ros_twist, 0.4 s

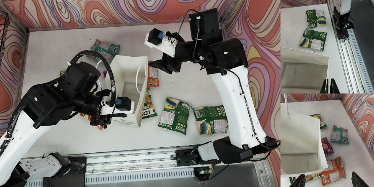R 334 -108 368, 33 72 -61, 94 -30 15, 63. L 153 6 325, -13 -71 -69, -99 17 2, 3. Camera 31 -43 890, 31 -2 -95, -7 -100 0

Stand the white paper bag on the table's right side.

right_twist: {linear: {x: 0.018, y: 0.116, z: 0.019}, angular: {x: -0.02, y: -0.03, z: 0.26}}
right_gripper: {position: 0.055}
left_twist: {linear: {x: -0.007, y: -0.004, z: 0.000}, angular: {x: 0.00, y: 0.00, z: -0.02}}
left_gripper: {position: 0.000}
